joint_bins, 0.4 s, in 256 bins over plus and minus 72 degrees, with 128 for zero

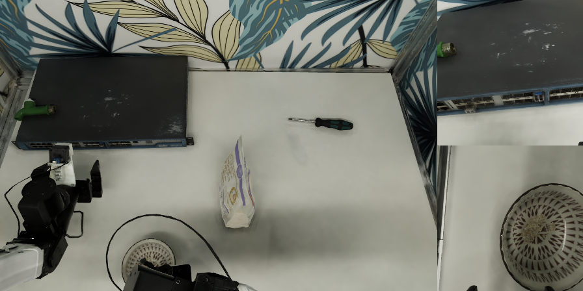R joints 74 94 67 -36 5 -25, 118 70 106, 18 41 -89, 97 9 24, 46. L joints -5 89 24 43 -9 6, 397 294 91, 92 7 -37, 1 -99 -15, 93. Camera 54 -41 818, 47 0 -88, -1 -100 0

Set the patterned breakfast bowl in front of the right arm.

129 132 129 132 128 129 124 128 128 128 128 128 128 255
